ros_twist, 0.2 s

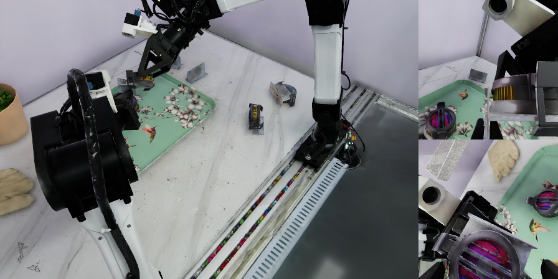R 377 -31 198, 8 90 -43, 57 -39 -72, 86. L 386 18 164, 50 -87 2, -85 -48 24, 2. Camera -127 331 648, 43 -51 -75, -76 -65 1

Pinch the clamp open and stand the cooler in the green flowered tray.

right_twist: {linear: {x: 0.000, y: 0.002, z: 0.000}, angular: {x: -0.02, y: 0.01, z: 0.01}}
right_gripper: {position: 0.044}
left_twist: {linear: {x: -0.002, y: -0.001, z: -0.001}, angular: {x: 0.00, y: 0.00, z: 0.00}}
left_gripper: {position: 0.000}
